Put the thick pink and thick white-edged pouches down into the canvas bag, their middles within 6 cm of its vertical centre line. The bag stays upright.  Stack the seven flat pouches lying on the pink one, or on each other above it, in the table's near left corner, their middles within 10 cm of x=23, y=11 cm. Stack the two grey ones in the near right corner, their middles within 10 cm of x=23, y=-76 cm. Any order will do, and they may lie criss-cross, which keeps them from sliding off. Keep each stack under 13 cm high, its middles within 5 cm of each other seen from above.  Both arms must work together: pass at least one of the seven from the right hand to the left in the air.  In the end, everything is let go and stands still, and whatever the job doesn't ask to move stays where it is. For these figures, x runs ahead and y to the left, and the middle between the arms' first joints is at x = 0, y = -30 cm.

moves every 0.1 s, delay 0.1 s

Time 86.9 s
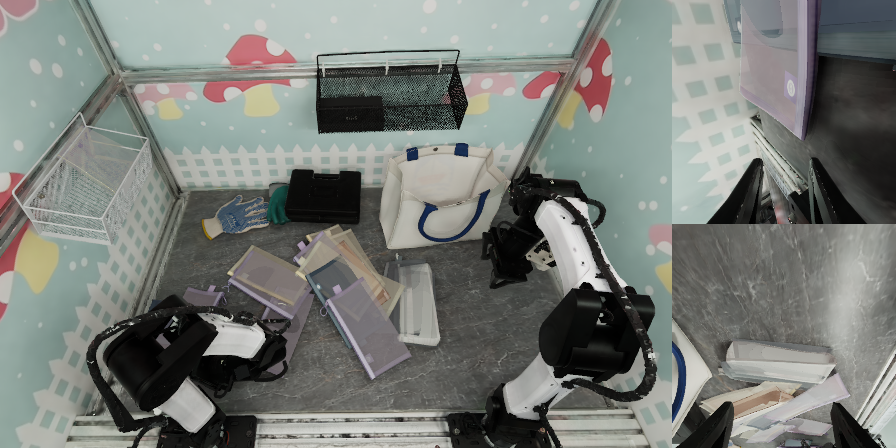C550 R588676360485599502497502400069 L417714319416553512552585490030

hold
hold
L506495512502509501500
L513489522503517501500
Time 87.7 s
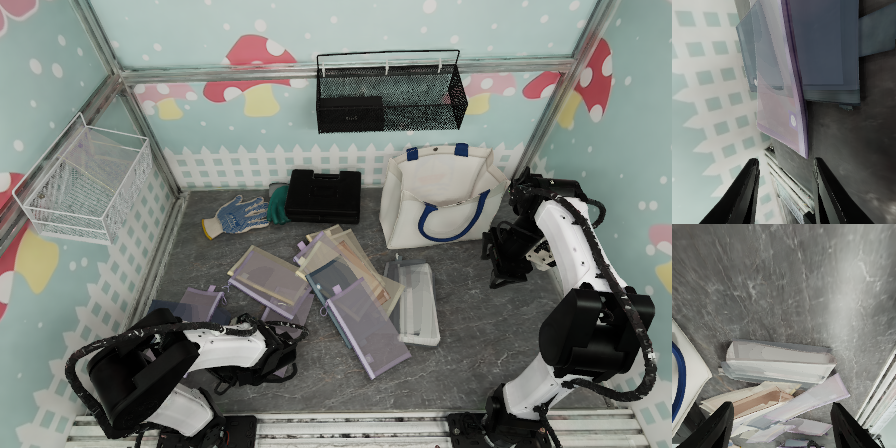C550 R588676360485599502497502400069 L426708329424551540545586476037

L569483544507549505506
L576486538508549504500
L580489528508548505506
L583490521509546504500
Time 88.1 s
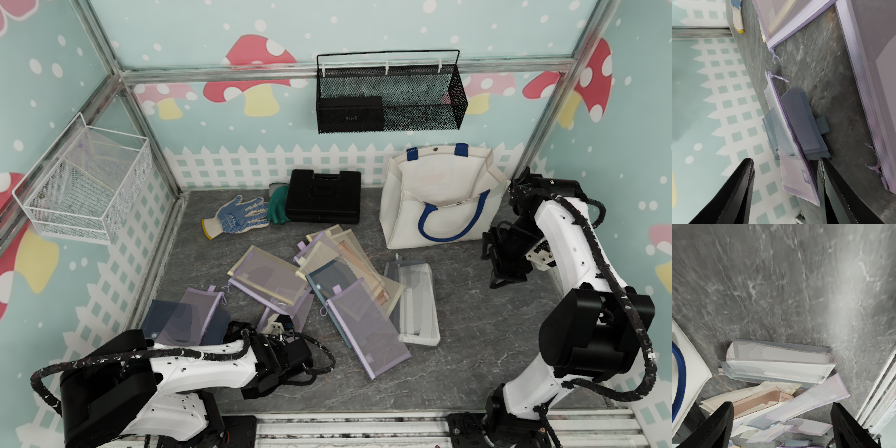C550 R588676360485599502497502400069 L446704340453546576524589461044

L590488512509546502506
L595486504509547499500
L600485492509549497506
L603485482508550495500
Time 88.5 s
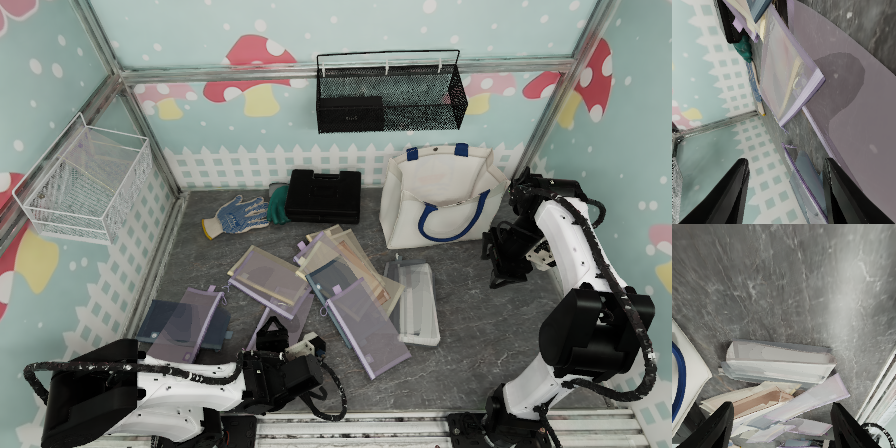C550 R588676360485599502497502400069 L468704342491540591495591460051

L603489468507552494506
L602492459507552493500
L591499457506547491500
L581502460504541489500
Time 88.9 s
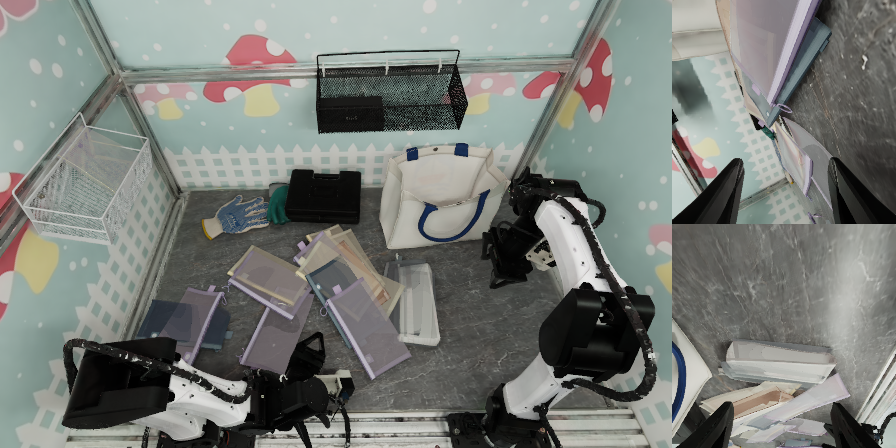C550 R588676360485599502497502400069 L493708332534539586469591471058

L562500477502528485500
L548496491501518482500
L535486497500510481500
L527485497499508485500
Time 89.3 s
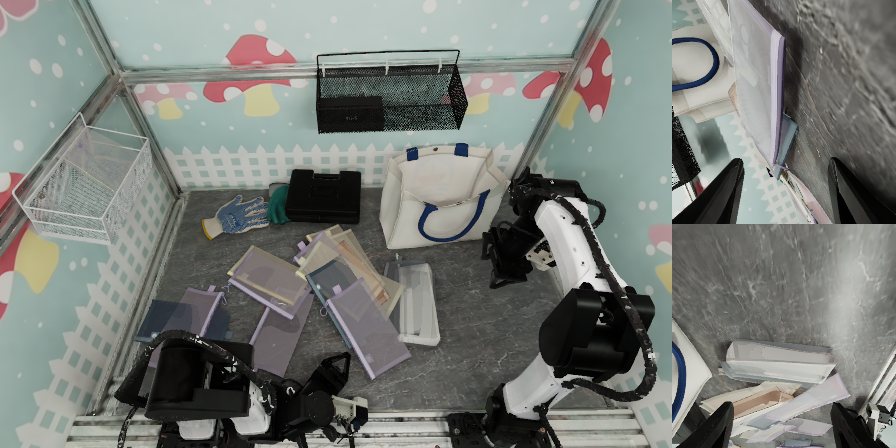C550 R588676360485599502497502400069 L507715326554537576463591482058

L521486496498507488500
L517486497498505489500
L516486499499503489500
L514486499499503489500
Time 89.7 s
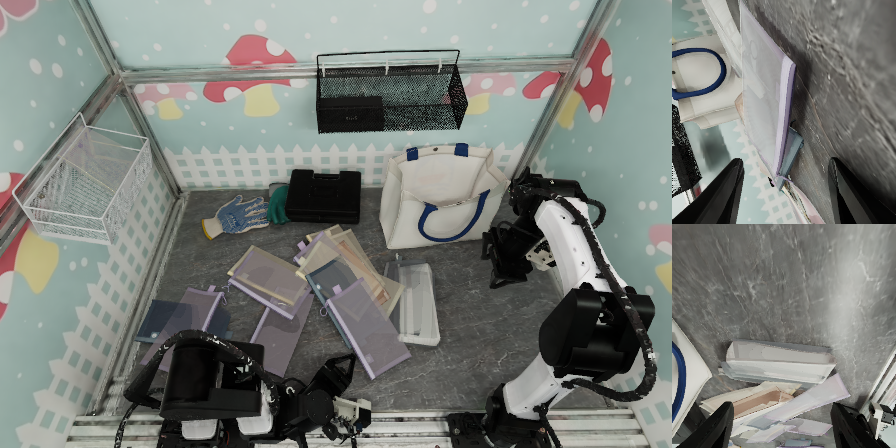C550 R588676360485599502497502400069 L509715325558536573464592483058

L513487500499502490500
L511487500500501491500
L508489500500501493500
L505493500500500495500
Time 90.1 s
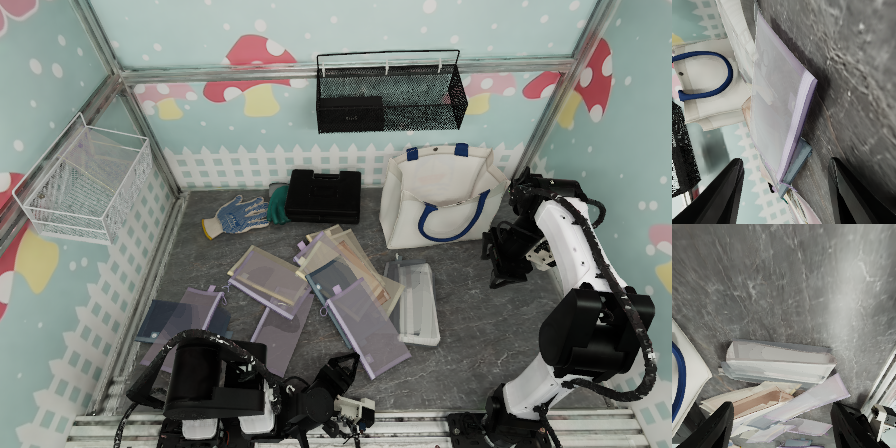C550 R588676360485599502497502400069 L513712324562532572471594483058

L501496500
hold
hold
hold
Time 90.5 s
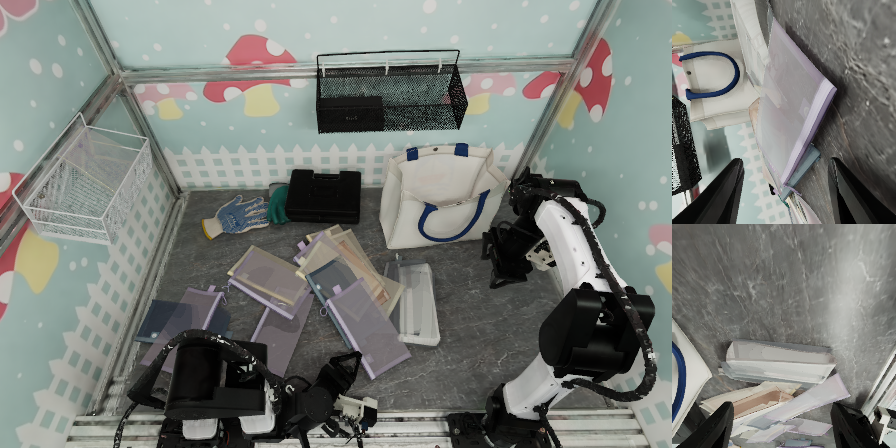C550 R588676360485599502497502400069 L513711324563531572473595483058

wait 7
L501502504500498501500
L503504508500497501500
L509506515
L514509521
L518508522
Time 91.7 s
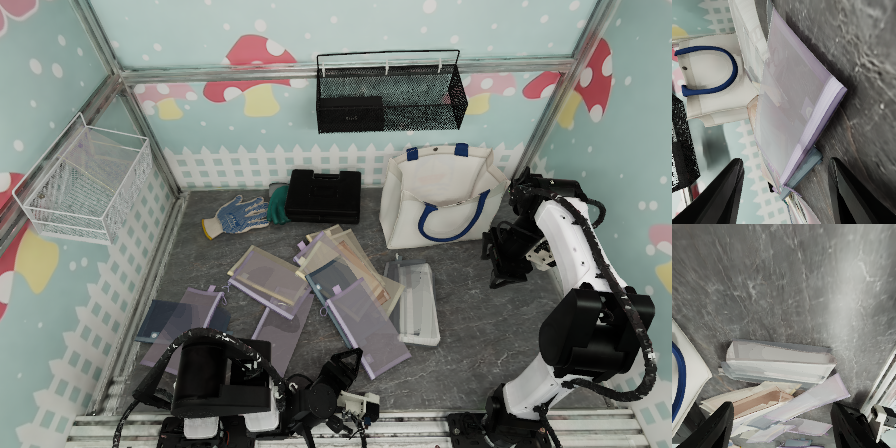C550 R588676360485599502497502400069 L514712328560531574473595482058

L522505519
L519501511500504499500
L514500504501504499500
L508500499501504500500
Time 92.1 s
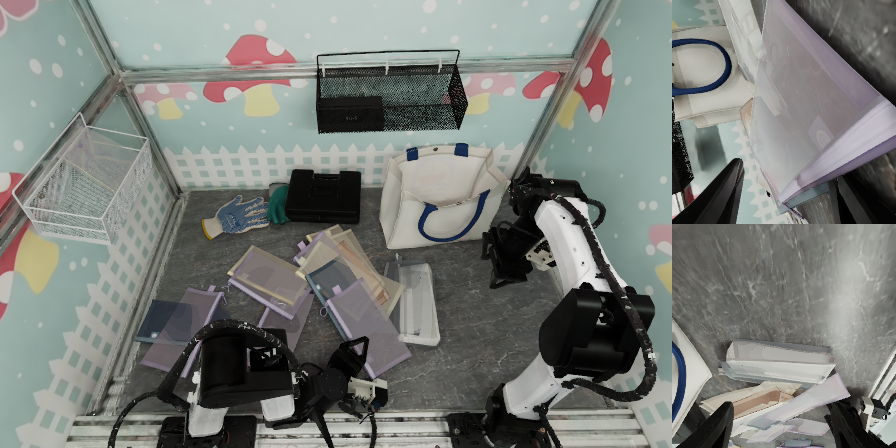C550 R588676360485599502497502400069 L518714334558532575474594481058

L506501499501504500500
L506495500501503500500
L507490500502503500500
L505488500504503500477
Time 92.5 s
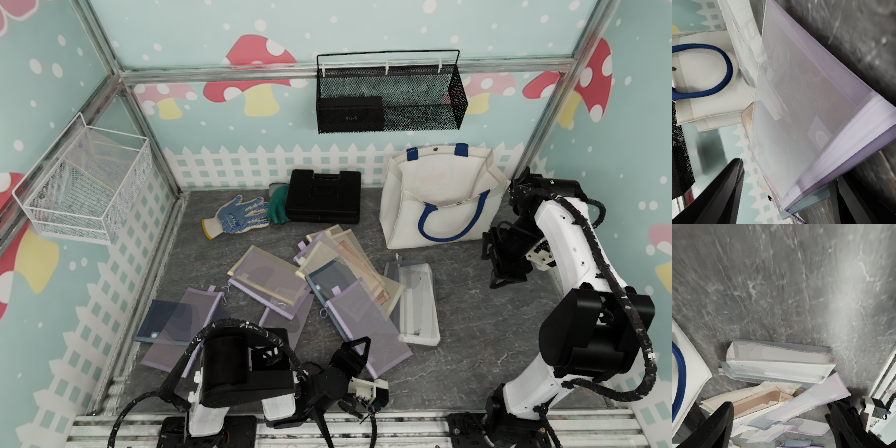C550 R588676360485599502497502400069 L519714334559532574473594482058

L503487500507503501477
L503488501509503501462
L502487503510503501474
L500490502507502501478
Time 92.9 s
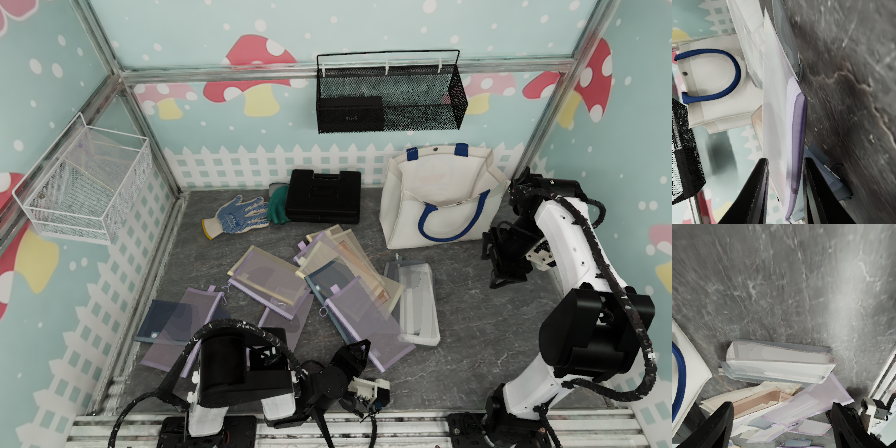C550 R588676360485599502497502400069 L520711334561528574472595487016

L498493502505501501491
L497489501
L495489500501500504500
L495478500500500504500
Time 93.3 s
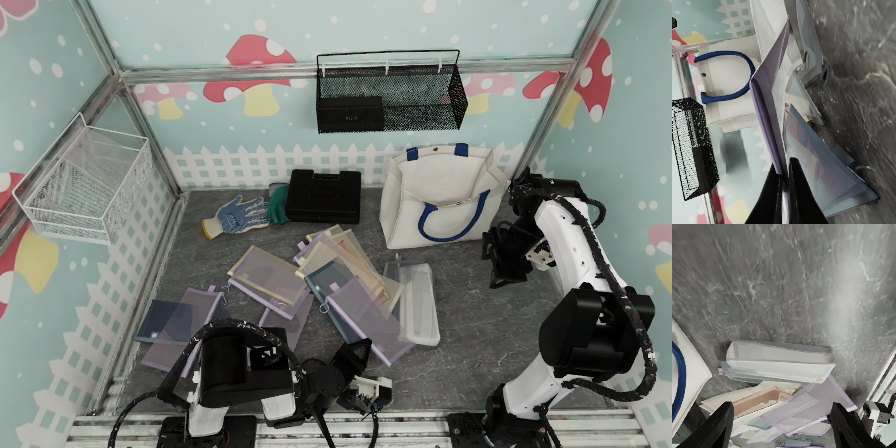C550 R588676360485599502497502400069 L521707335563523575474596493003

L496471501500500503500
L496481501500500504498
L497496501500500505498
L498507500499500506498
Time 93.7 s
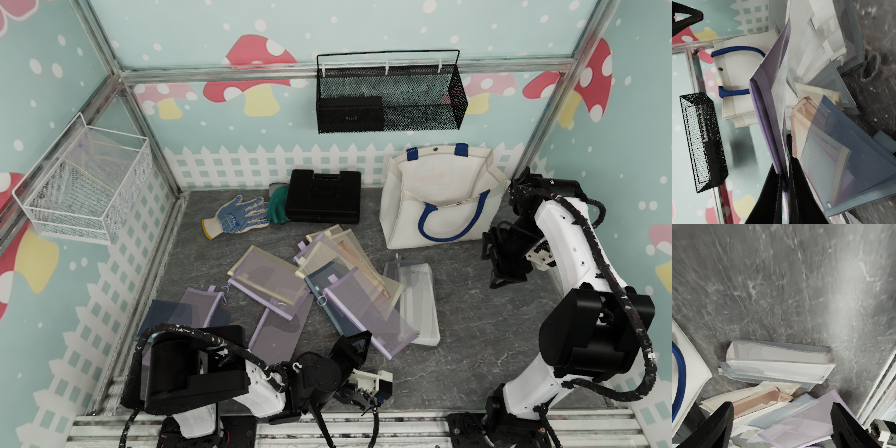C550 R588676360485599502497502400069 L521698335563521575476597493003

L499505500500500505498
hold
hold
L502497501
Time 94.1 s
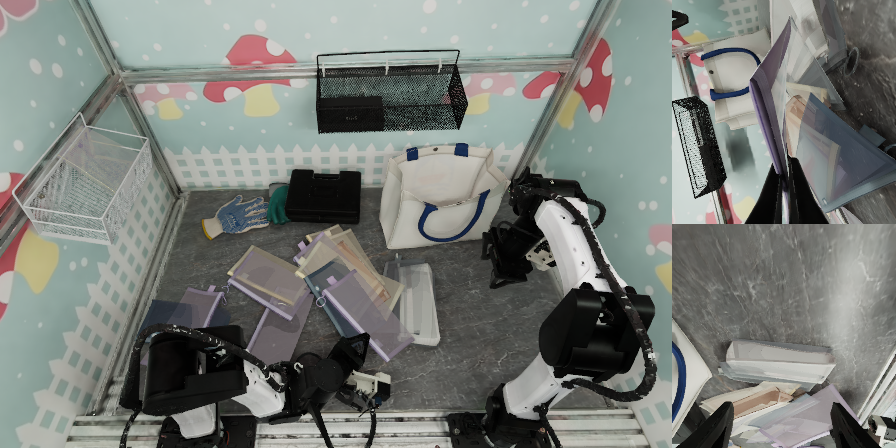C550 R588676360485599502497502400069 L520700334562525575470595492003

L502496501
L501496501
L500497501
L500497501
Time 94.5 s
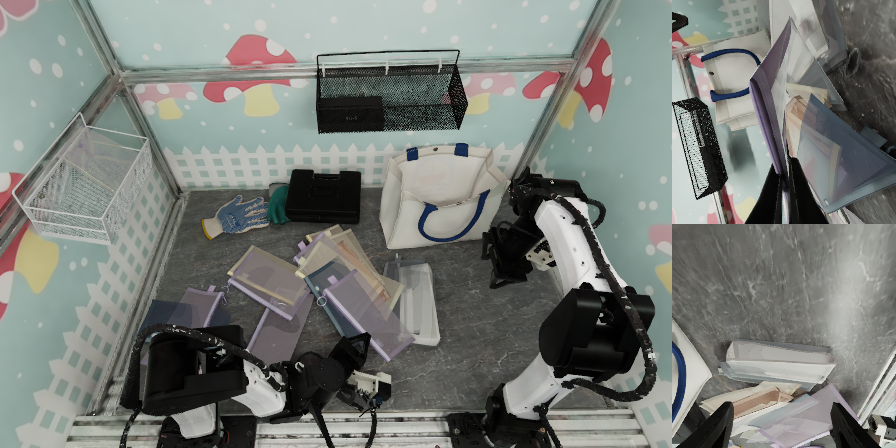C550 R588676360485599502497502400069 L520700335562525575470595493003

hold
hold
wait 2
L494496509499495499498
L488493519499490499498
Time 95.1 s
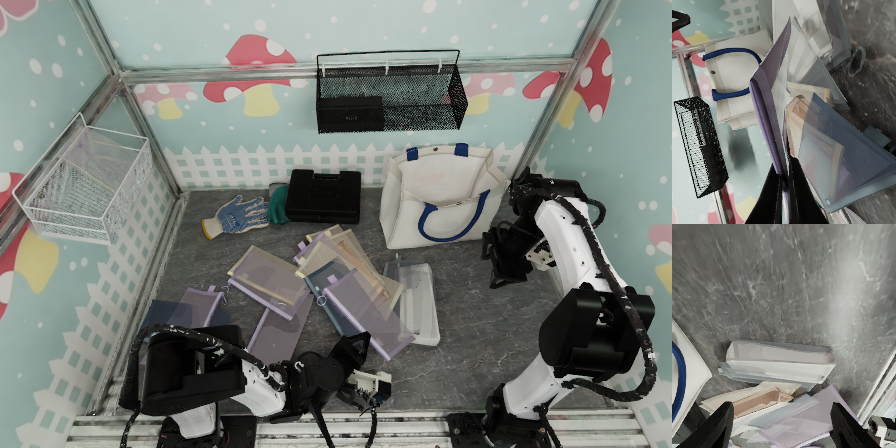C550 R588676360485599502497502400069 L520699335561525575470595493003

L472484538499478498498
L458480551499469497498
L441481558498461497498
L430487559497456497498
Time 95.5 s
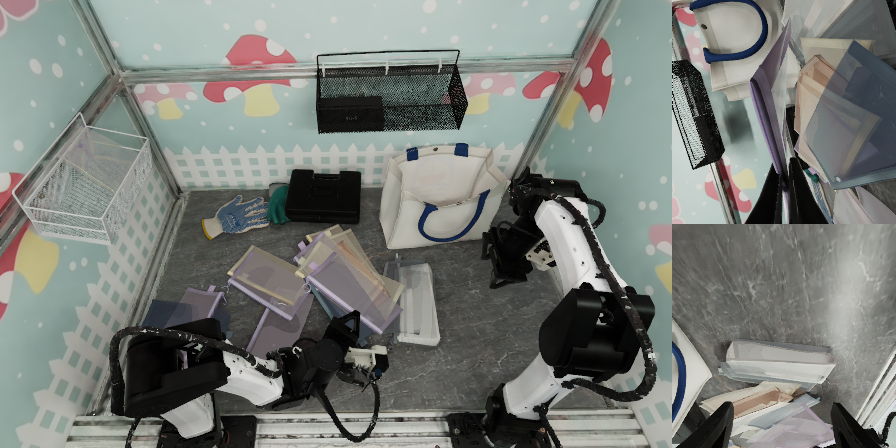C550 R588676360485599502497502400069 L512692348544522587477596488003

L421496552496453498498
L417501546496452499498
L413504534496451498499
L410504526497451498498
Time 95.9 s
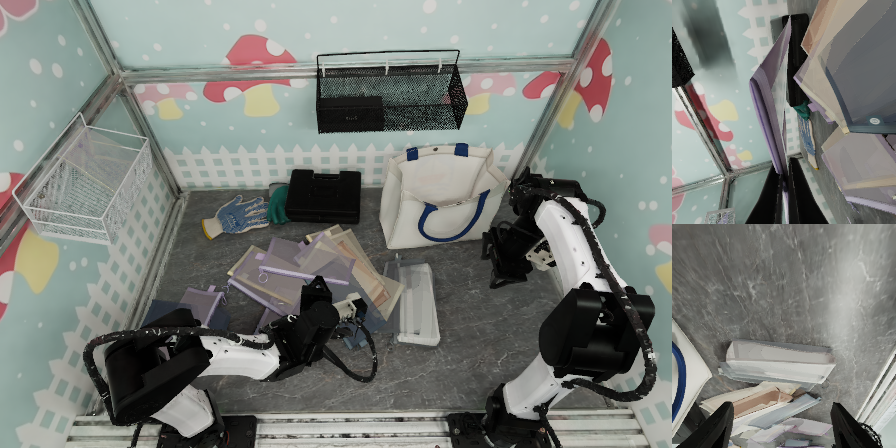C550 R588676360485599502497502400069 L489687367500523597490597477003

L412506514498452498499
L414507506498453498499
L422510497498457499499
L428514490496461500498
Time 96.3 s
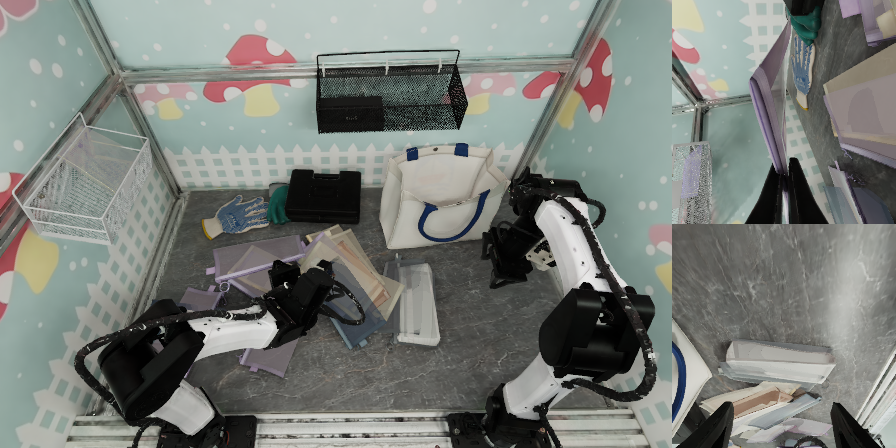C550 R588676360485599502497502400069 L463685376455526586509597475003

L434518483495464502499
L437517478495465503499
L439517473495464503499
L438516468495463503499
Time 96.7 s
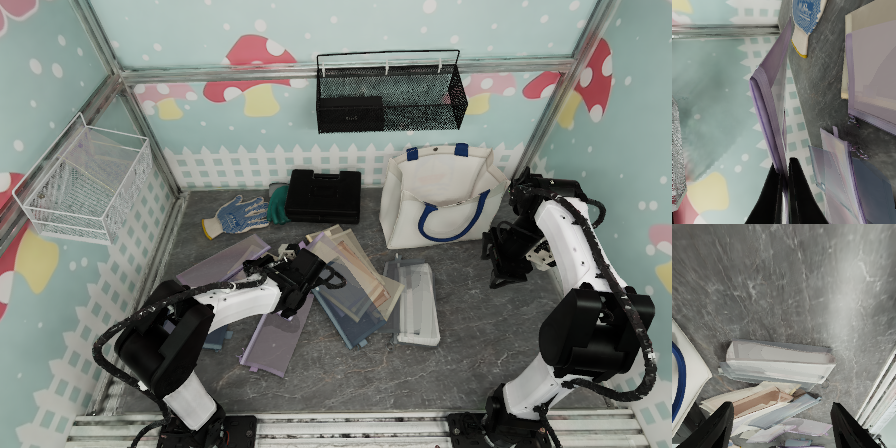C550 R588676360485599502497502400069 L444688376428531562523595479002

L437520460495459503499
L436524454495456502499
L445530451494458501499
L454532451493461501499
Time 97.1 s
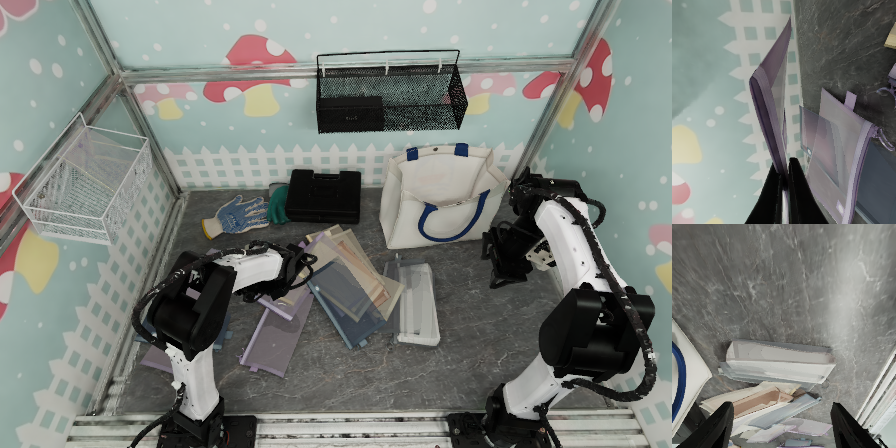C550 R588676360485599502497502400069 L422697368408534521533594492002

L473527462494474501499
L487524473494485502499
L496516481494494503499
L498512485493497503499
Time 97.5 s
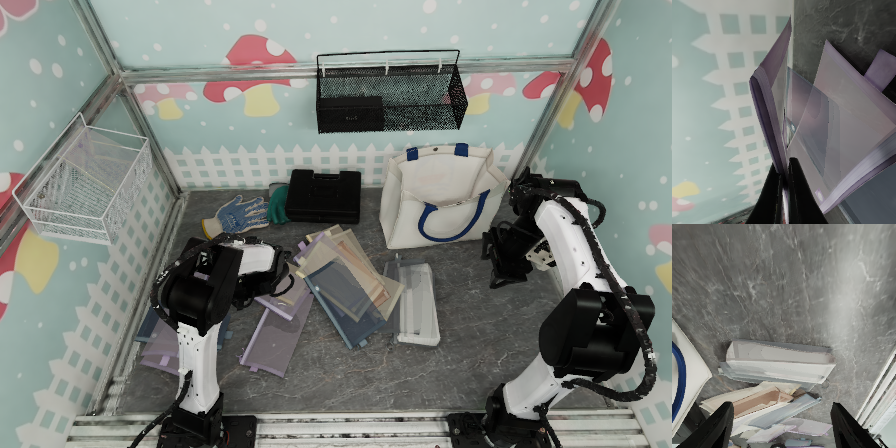C550 R588676360485599502497502400069 L416704362407537501537593501002

L498510486492499504499
L498510487492500504499
L498509487491500504499
L498507487491500504499
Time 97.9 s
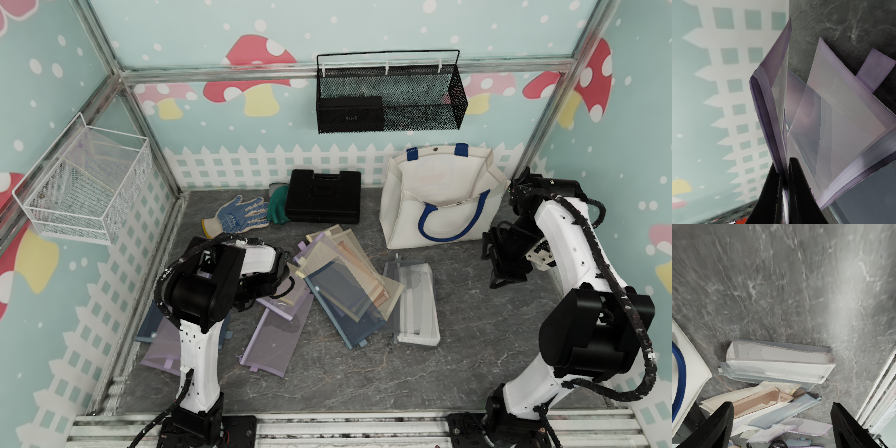C550 R588676360485599502497502400069 L416706361407537500537593503002

L498506487490500504514
L498505487490501504508
L497506486490501499511
L496507486491501494500
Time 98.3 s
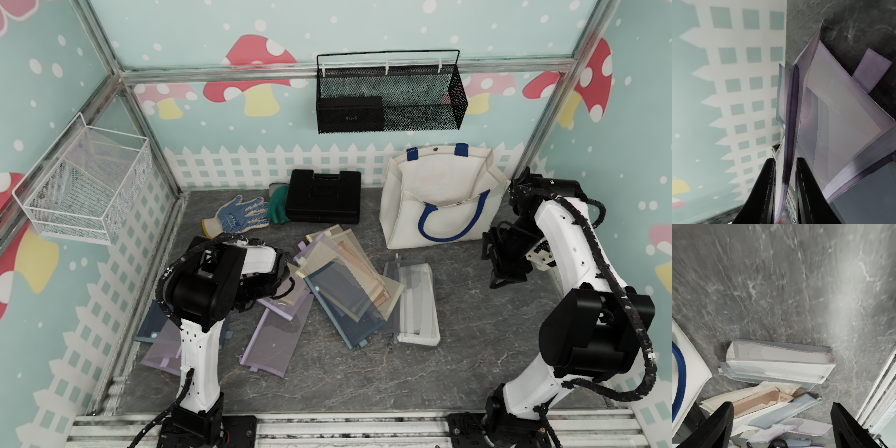C550 R588676360485599502497502400069 L416707361407537500537593503012

L496509488492501489511
L497508494495501486508
L498510496497501484511
L499514496496502484507
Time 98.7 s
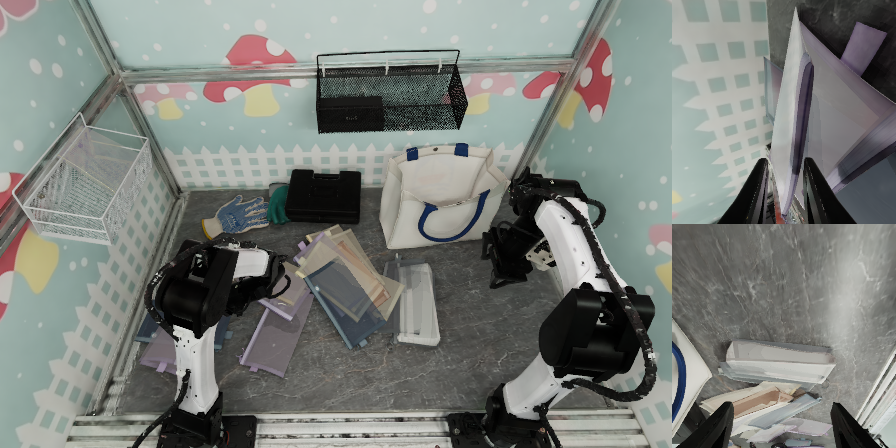C550 R588676360485599502497502400069 L415710359412547499547588499025

L506509496495502488500
L512502497495502493500
L519496497496501497500
L522490497496501499500
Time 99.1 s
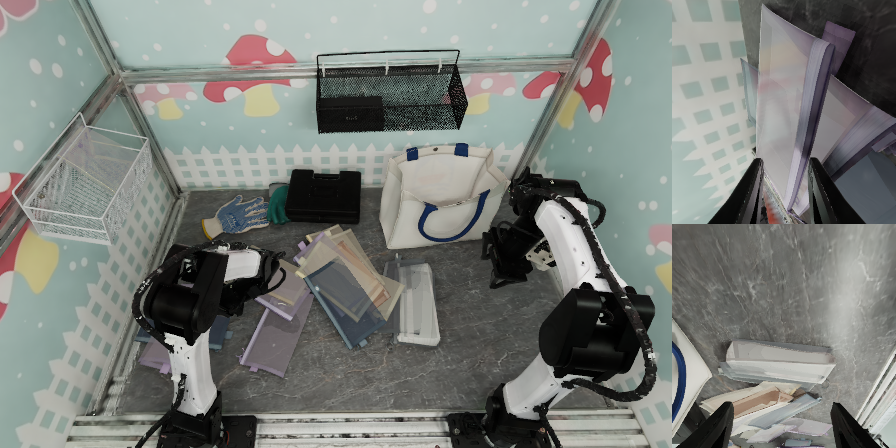C550 R588676360485599502497502400069 L416713359418557499557582499029

L517492494496500500500
L507496489494499502500
L500499487493499502500
L499500489494499502500
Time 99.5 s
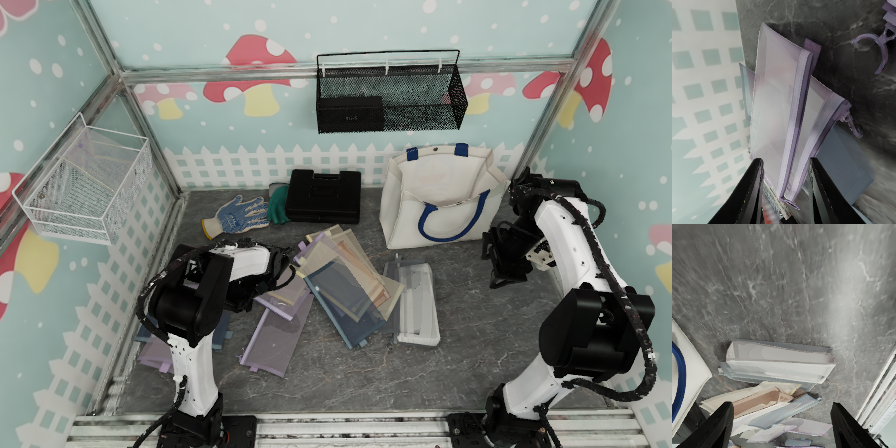C550 R588676360485599502497502400069 L422710360419559501559581500029

L498500491494500502500
L498500491494500502500
L498501492495500502500
L499501494496500502500
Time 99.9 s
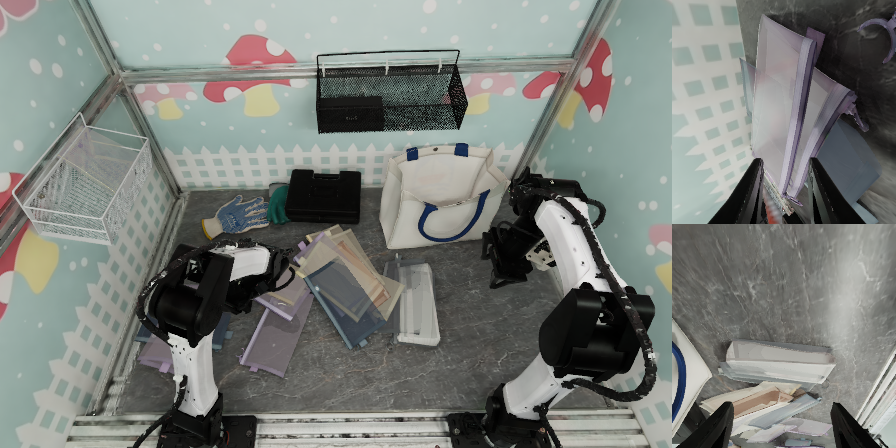C550 R588676360485599502497502400069 L421710359419558499558581498029

L499501496
hold
hold
hold
